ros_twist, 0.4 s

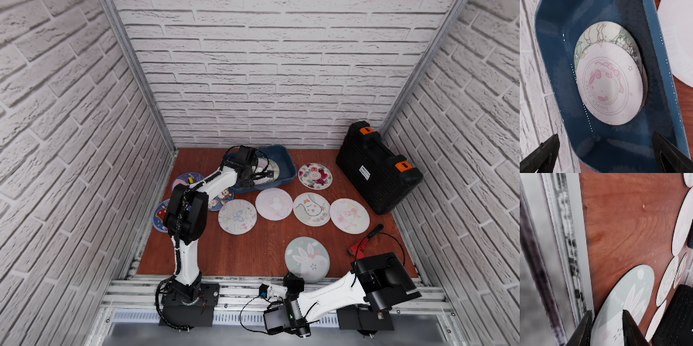R 55 -55 34, 70 2 -72, 72 -1 70, 28. L 485 106 127, 61 -20 -77, -77 5 -63, 87. Camera -127 59 886, 63 1 -78, 2 -100 1

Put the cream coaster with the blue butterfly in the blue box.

right_twist: {linear: {x: 0.011, y: -0.082, z: -0.038}, angular: {x: -0.03, y: -0.01, z: 0.00}}
right_gripper: {position: 0.027}
left_twist: {linear: {x: -0.055, y: 0.063, z: -0.002}, angular: {x: -0.67, y: 0.19, z: 1.16}}
left_gripper: {position: 0.090}
